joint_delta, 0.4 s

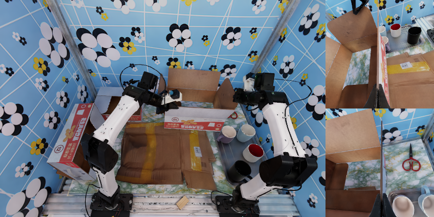R joints -5 92 101 -54 -12 9, 435 -311 328, 72 13 -69, -7 -97 -25, 2. L joints -25 103 110 -55 48 58, 348 3 336, 8 -86 -51, -96 6 -26, 2. Camera -124 62 886, 64 1 -76, 2 -100 1

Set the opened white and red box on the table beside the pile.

R430705678544417431498 L469708731527410453498
